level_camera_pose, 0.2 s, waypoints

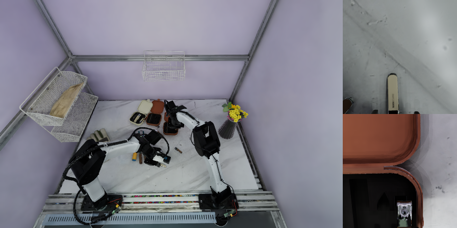R 32 840 572, 2 96 28, 100 0 -4, 11. L -71 847 313, 41 90 -18, -39 0 -92, 31. Camera 883, 0 78 63, 100 0 0
R508710393502596528600500496011 L482712328541590482461500408031

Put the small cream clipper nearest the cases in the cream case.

R508711393501596527600499497000 L482716329539591483463498407031
